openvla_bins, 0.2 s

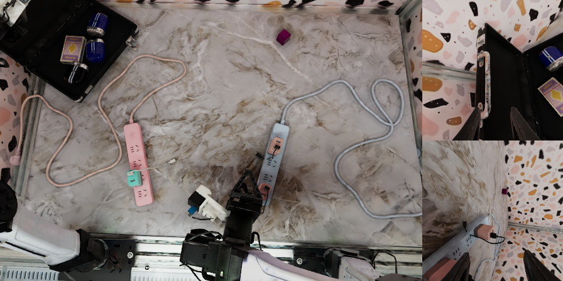R 78 96 627, 20 -79 58, 12 -57 -81, 60. L -446 -310 607, -1 -76 65, 54 54 65, 34. Camera 769, -1 -23 -97

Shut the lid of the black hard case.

128 128 128 128 128 128 163 128 128 128 129 127 128 92
